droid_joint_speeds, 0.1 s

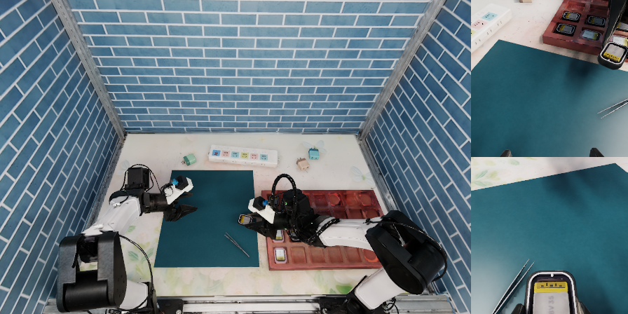R joints 36 92 33 25 -34 -18, 255 -3 88, 22 86 -46, 96 -27 -3, 36. L joints 6 82 46 -29 57 61, 301 195 136, 30 -81 -50, -94 -35 0, 55. Camera -121 65 881, 64 -2 -77, -1 -100 2

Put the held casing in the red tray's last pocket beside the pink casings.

[0.33, -0.62, -0.56, 0.03, 0.91, 0.47, 0.69, 0.00, -0.05, -0.01, -0.01, -0.07, -0.05, 0.40]
